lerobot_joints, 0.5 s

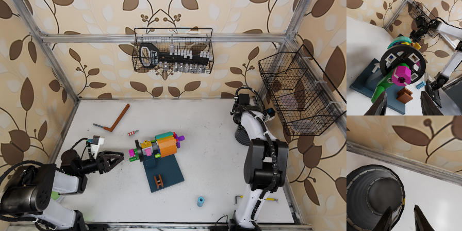R joints -6 109 87 -49 37 60, 409 -441 142, 20 -62 -76, -95 -31 1, 30. L joints 5 91 13 72 75 -37, 265 165 155, 35 -94 -3, -68 -27 68, 44. Camera -112 -78 901, 63 3 -78, 2 -100 -2
{"right_j1.pos": -5.5, "right_j2.pos": 109.1, "right_j3.pos": 86.9, "right_j4.pos": -49.2, "right_j5.pos": 37.1, "right_j6.pos": 60.3, "right_grip.pos": 32, "left_j1.pos": 5.5, "left_j2.pos": 91.2, "left_j3.pos": 13.1, "left_j4.pos": 71.6, "left_j5.pos": 74.9, "left_j6.pos": -36.6, "left_grip.pos": 48}

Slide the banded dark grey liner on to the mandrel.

{"right_j1.pos": -8.4, "right_j2.pos": 111.1, "right_j3.pos": 83.8, "right_j4.pos": -41.5, "right_j5.pos": 35.9, "right_j6.pos": 56.5, "right_grip.pos": 31, "left_j1.pos": 5.5, "left_j2.pos": 91.2, "left_j3.pos": 13.1, "left_j4.pos": 71.6, "left_j5.pos": 74.9, "left_j6.pos": -36.6, "left_grip.pos": 47}
